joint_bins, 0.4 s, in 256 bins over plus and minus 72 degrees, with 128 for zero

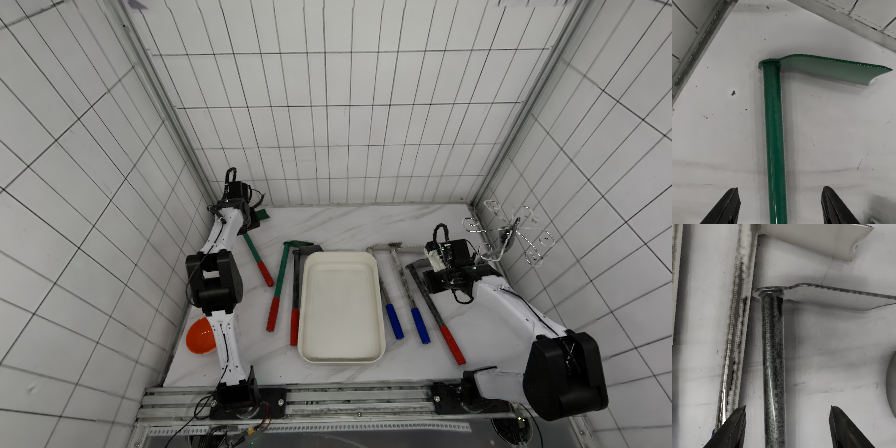R joints 8 77 50 -34 -2 -6, 316 -252 102, 46 10 -88, 26 -97 2, 50. L joints 5 128 115 -49 -11 -20, 539 391 121, 44 23 -86, 47 -88 0, 50. Camera -106 59 896, 64 -1 -77, -2 -100 -1

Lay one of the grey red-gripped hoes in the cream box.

128 129 126 132 128 128 137 129 139 139 129 127 127 138
